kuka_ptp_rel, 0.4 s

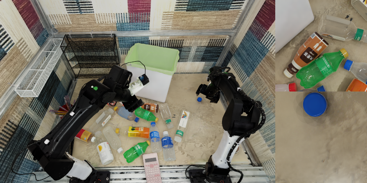R joints -9 111 96 -61 0 24, 421 -372 119, 22 -3 -98, -55 -83 -9, 83. L joints -39 84 101 -64 8 22, 278 55 334, 42 -52 -74, -86 -48 -15, 80. Camera -119 49 868, 63 0 -78, -2 -100 -2

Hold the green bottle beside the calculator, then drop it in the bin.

R: PTP_REL {A1 1.55, A2 -10.49, A3 -10.73, A4 5.61, A5 -1.19, A6 7.12}
R: GRIP(88.4)
L: PTP_REL {A1 -6.85, A2 -1.57, A3 -4.65, A4 -5.28, A5 -3.51, A6 -7.91}
L: GRIP(79.6)
